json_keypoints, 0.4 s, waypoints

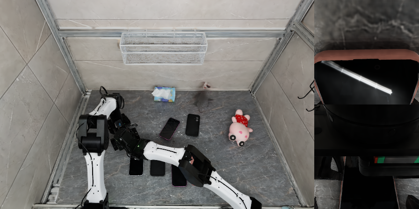R 375 266 43, 70 45 -56, 54 -84 -1, 91. L 423 287 15, -9 -6 -99, 53 -85 0, 75. Camera -108 68 899, 63 1 -77, 1 -100 0
{"right": {"points": [291.6, 212.4, 110.1, 345.5, 313.2, 43.6, 405.3, 219.6, 42.9]}, "left": {"points": [434.2, 293.4, 133.9, 447.8, 246.4, 14.6, 398.1, 326.8, 14.7]}}

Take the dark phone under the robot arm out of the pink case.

{"right": {"points": [289.8, 208.1, 93.5, 342.9, 305.3, 21.2, 402.0, 210.9, 23.4]}, "left": {"points": [434.3, 294.3, 131.0, 444.0, 256.3, 11.4, 403.5, 321.1, 11.9]}}
